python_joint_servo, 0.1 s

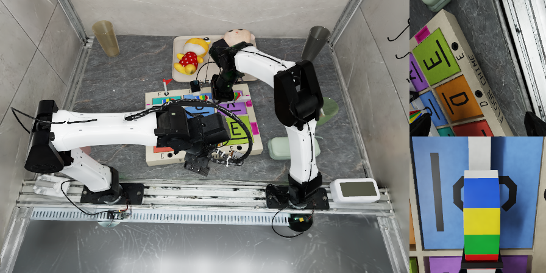R joints 33 122 97 -58 -14 -65, 349 -33 67, -3 27 -96, 99 14 1, 14. L joints -79 84 70 -55 -11 36, 96 -16 171, 24 -32 -92, -88 33 -34, 92. Camera -197 -1 840, 45 1 -89, 2 -100 1
right.servo_j([0.575, 2.121, 1.687, -1.007, -0.243, -1.131])
right.gripper.move(0.014)
left.servo_j([-1.380, 1.464, 1.230, -0.960, -0.189, 0.627])
left.gripper.move(0.092)

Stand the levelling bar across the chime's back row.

right.servo_j([0.575, 2.114, 1.670, -0.994, -0.241, -1.122])
right.gripper.move(0.027)
